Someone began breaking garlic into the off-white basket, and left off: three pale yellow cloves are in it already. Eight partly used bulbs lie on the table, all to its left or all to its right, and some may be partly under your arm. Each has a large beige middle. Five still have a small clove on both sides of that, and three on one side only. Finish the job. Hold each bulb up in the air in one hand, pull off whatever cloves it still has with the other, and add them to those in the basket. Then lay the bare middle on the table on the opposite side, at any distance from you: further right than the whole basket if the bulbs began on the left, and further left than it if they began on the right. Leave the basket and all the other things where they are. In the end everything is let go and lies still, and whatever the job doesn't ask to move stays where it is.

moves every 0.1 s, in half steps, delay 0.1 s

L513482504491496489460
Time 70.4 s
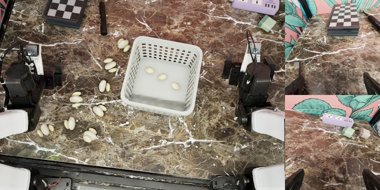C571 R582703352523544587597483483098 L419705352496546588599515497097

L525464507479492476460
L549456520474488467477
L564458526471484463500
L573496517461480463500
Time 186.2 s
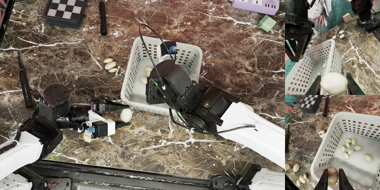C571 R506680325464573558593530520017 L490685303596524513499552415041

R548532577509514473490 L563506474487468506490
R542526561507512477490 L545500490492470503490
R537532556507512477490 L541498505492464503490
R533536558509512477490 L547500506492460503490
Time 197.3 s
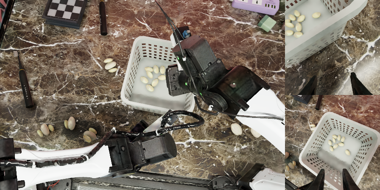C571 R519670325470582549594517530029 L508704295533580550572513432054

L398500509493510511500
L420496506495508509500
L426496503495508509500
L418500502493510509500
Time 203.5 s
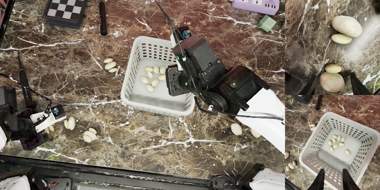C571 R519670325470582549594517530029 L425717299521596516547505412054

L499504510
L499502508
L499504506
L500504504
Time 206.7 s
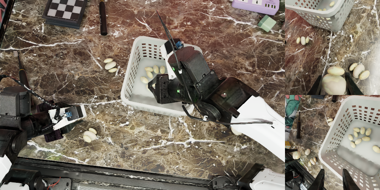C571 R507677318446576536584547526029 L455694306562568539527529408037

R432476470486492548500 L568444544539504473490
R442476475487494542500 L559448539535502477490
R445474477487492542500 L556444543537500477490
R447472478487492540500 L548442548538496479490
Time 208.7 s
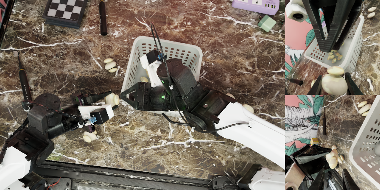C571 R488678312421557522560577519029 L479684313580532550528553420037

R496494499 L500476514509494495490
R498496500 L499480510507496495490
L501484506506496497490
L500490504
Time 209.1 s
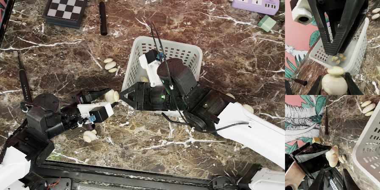C571 R487677311419555521559578520029 L479682315580529553531555423037

L500494502
L500494500
L502494500
L502496500
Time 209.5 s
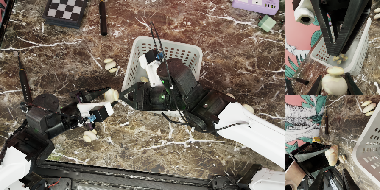C571 R487677311419555521559578520029 L479682315579528554532556424037

hold
hold
R489506505500498502500
R481510508500498504500
R475512509501496506500
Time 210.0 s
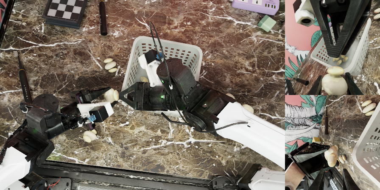C571 R487678312419555520559578520029 L479681315579528554532556424037

R475504507501496508500
R476496505501496510500
R478494503501496510500
R478496503501496508500
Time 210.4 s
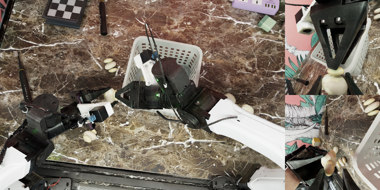C571 R484681313418554519557580520029 L479681315579528554532556424037

R478498503501494508500
R480500502501496508500
R486496500501496506500
R490492499
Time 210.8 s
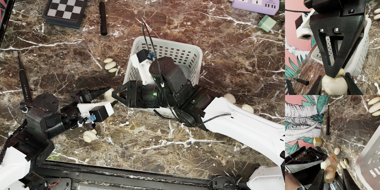C571 R482682314416552518555581521029 L479681315579528554532556424037

R494492497
R494492499
R494492499
R494492499
R494494499
R496494499
R496494499
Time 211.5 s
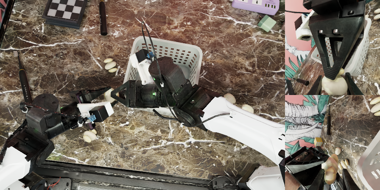C571 R481682314416551517554582521029 L479681315579528554532556424037

R498494500
R498494500
hold
hold
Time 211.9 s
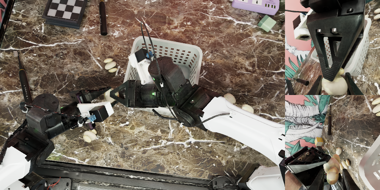C571 R481681314415550517553582522029 L479681315579528554532556424037

hold
hold
R502502500500500500471
R502502500500500500471
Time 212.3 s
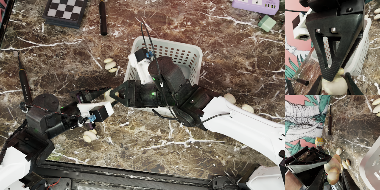C571 R481681314415550517553582522023 L479681315579528554532556424037

R500500498500500500484
R500500498500500500484
R500500498500500500484
R510494497 L496502500502508486490
R522490495 L492506501504516471490
R537482489 L492506497507524457490
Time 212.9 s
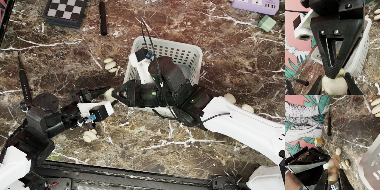C571 R481681314416551518554582521017 L479681316581525553532556423037

R552474483 L487506494508524451490
R562468478 L483504494505516461490
R566468478 L483492492504508471490
R571498501508502483490 L500452482510512487490
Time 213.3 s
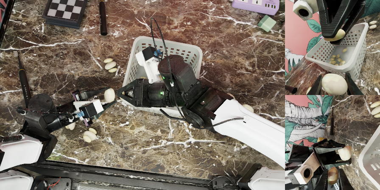C571 R486675313414547518551583523017 L477688318588512545535546419037

R575526521512510468490 L503458479499510504490
R566550546515512460490 L502482484484506518490
R555554570517514460490 L501512490473504526490
R542548581520514463490 L501554490460502531490
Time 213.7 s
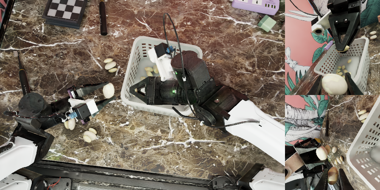C571 R494675316419554523559577526017 L478674317591504542534554423037

R545552585520514463490 L500572486454502534490
R553554582519514461490 L500562484458502533490
R556546580520514463490 L496546486466500531490
R559556569521514461490 L494540487468500532490
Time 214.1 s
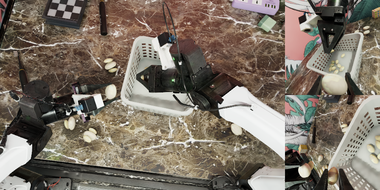C571 R498682328429563533571565528017 L480677317590521538526545415037

R562568559521512461490 L494540485468500532490
R560570547517512462490 L494538485469498530490
R549586538517512462490 L492536483447486513490
R538602530515512462490 L490536483425474495490
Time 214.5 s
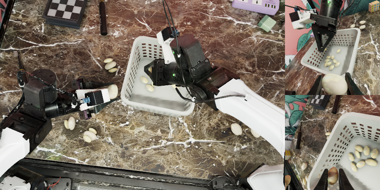C571 R504688337440568542580551530017 L481678317587535534521538410037

R531610522515512462490 L488530485411464483490
R523610519510510470490 L491522489391452469490
R514602516510506481490 L493514493378444461490
R514570516509506489490 L493510495401454468490
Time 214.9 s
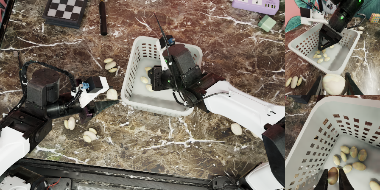C571 R507704339452574547588538529017 L480681316585540533537497407037

R514554512507504493490 L493508495395450465490
R509540509507504495490 L493508495384446460490
R511532507505502493490 L495506495367438452490
R514532500501502492490 L495506495359432449490
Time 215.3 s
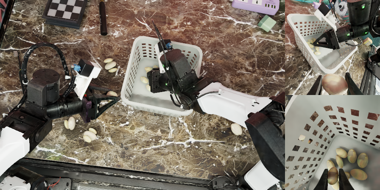C571 R506710341453573550588537529017 L480682315585541533552446434037

R518526496499502492514 L495506495354432448490
R518522496499502492513 L495506495352430448490
R521494489499502490514 L495506495352430448490
R525466487499502490500 L493506495354430448490
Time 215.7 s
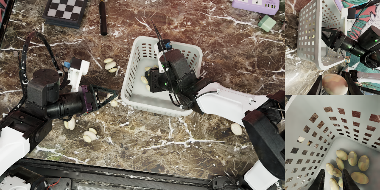C571 R506711342453572551588537530029 L480682315585541533543410501037

R525466487497502490500 L496506497392448461490
R518436486505500493500 L496504497431466476490
R515420488509500493500 L496506497462482489490
R512410484511498491500 L496506497479490497490
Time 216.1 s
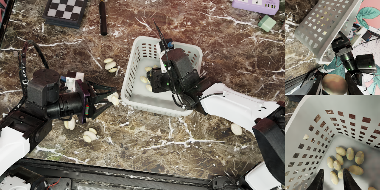C571 R508706340454573550589535530031 L480682314585541533520417553037

R503404475515496490500 L496504497490494499490
R498410464515496490500 L496504497494496501490
R496424454515496488500 L496504497
R489438445514498486500 L496504497
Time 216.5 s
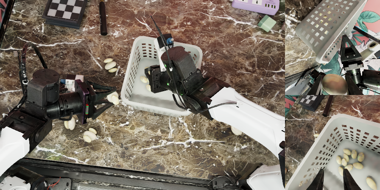C571 R505691336453569554588532536031 L480682314585542533516420558037

R483446442514500486500 L496506497
R478450440514502486500 L498506498
R479454442515504488500 L498504498
R479458444517508490500 L498504498
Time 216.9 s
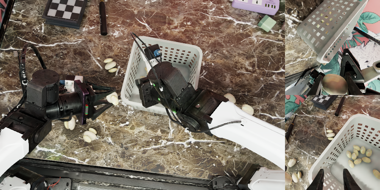C571 R498684325452568556586524544031 L479683314584542533516421559037

R479460444517508492500
R477460444519510494500
R477454448519510494500
R480454454520512496500
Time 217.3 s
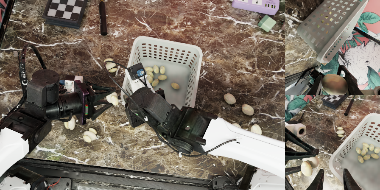C571 R491681313453565559585517550031 L479683314584542533517421559037

R495462476516514496500
R500474484513514494500
R502482486513512492500
R496484480513510490500
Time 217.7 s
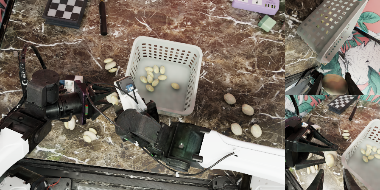C571 R486675306453561564585513551031 L479683314584542533517420558037

R496486482513508490500
R501488494511510493500
R507496509507512493500
R508500519505512495500
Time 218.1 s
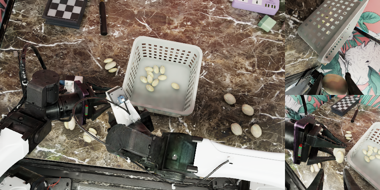C571 R483674301453558566585508552031 L479683314584543533517421558037

R507504523505512495500
R505504526505510495500
R503502528506510497500
R501498526506510499500
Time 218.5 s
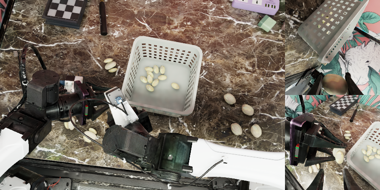C571 R482676302455559567586506551031 L479683314584543533517421558037

R505494526506510499500
R507490523506510499500
R509488521506508499500
R508488519506508499500
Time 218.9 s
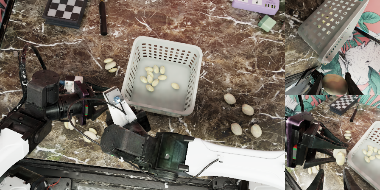C571 R481677302456559568586506551031 L479683314584543533517421558037

R508488519504508500500
R510488519504508500500
R508492517504508500500
R507498509
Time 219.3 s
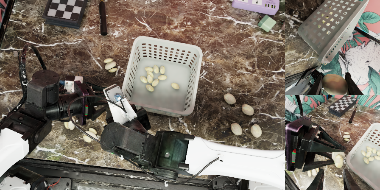C571 R482675304457558569587506549031 L479683314584543533517421558037

R504502503
hold
hold
hold
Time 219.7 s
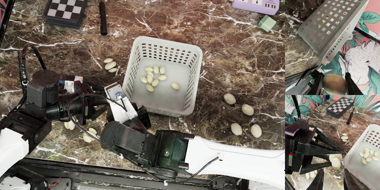C571 R482675305458557571588505548031 L479683314584543533517421558037

R501510506508508497500
R501518512515518494500
R499516510514518496500
R496510513510512501500
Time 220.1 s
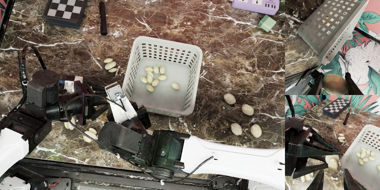C571 R483677307464556575590500543031 L479683314584543533517421558037

R491498511507506505500
R487494512507504507500
R488500514505504505500
R489500507505502505500
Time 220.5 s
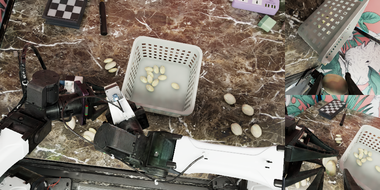C571 R483679309468554578592497540031 L479683314584543533517421558037

R489498509503500506500
R490498513505502505500
R492502513
R493502507
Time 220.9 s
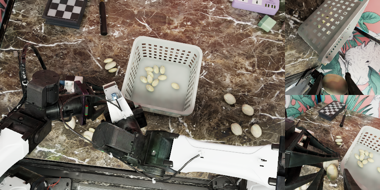C571 R482680310468553579592498539031 L479683314584543533517421558037

R494498503
R496494502
R496496502
R496496502
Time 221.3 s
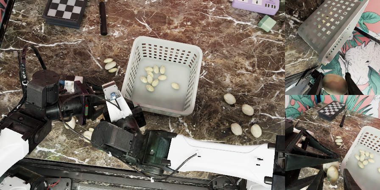C571 R481680310468552579592498538031 L479683314584543533517421558037

hold
hold
hold
hold
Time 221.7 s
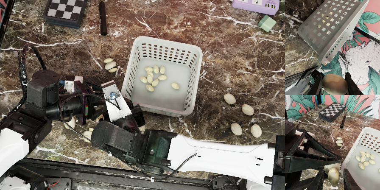C571 R480679311467551580592499539031 L479683314584543533517421558037

hold
R502504500
R502504498
R502504498
R502504498
hold
R502504500
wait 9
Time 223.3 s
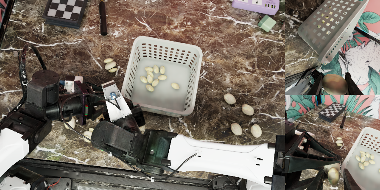C571 R481680311467551580592499539031 L479683314584543533517421558037

hold
hold
R500500500500500500469
R500500500500500500469
R498500498498498500485
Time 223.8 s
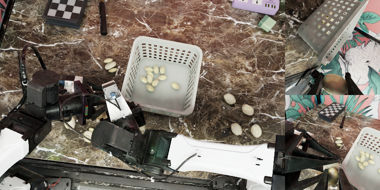C571 R481680311468551580592498538017 L479683314584543533517421558037

R498500498498498500485
R498500498498498500485
R505494489 L500502504501514492490
R510488481 L501506508502528484490
R516478466 L501506510503542475490
R527468458 L500506514505546473490
